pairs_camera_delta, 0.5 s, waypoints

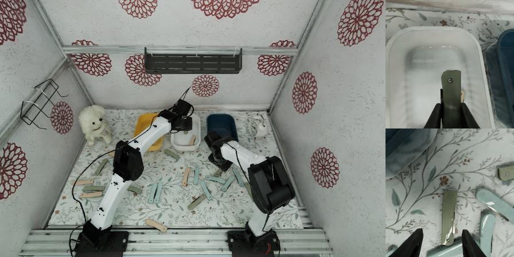R 143 175 915, 18 42 89, 75 52 -40, 49. L -36 -16 1012, 22 10 97, 97 -2 -22, 22. Camera 879, 1 -64 -77

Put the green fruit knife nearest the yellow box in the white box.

R: position x=+5 y=+5 z=-12 rotation rx=+0.3 ry=+2.4 rz=-0.4 grip=+1 | L: position x=+4 y=-23 z=+1 rotation rx=+2.8 ry=+2.8 rz=+0.6 grip=-22
